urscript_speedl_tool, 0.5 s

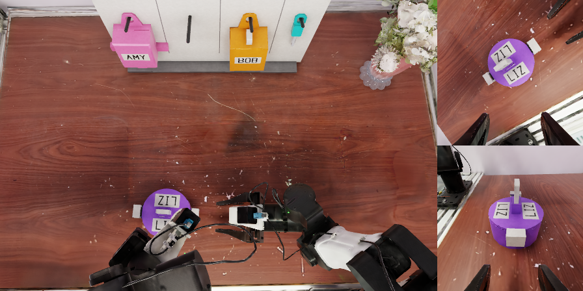R 13 792 36, -97 25 2, 3 1 100, 49. L -111 675 -20, -2 93 38, 76 26 -60, 55. Camera 859, 1 97 24, 100 -1 0

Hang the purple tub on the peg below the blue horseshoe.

speedl(in_tool([0.001, -0.001, 0.000, 0.01, 0.00, 0.00]), a=5) # right
rq_move(121) # right
speedl(in_tool([-0.048, 0.036, 0.111, 0.14, 0.67, -1.02]), a=5) # left
rq_move(108) # left
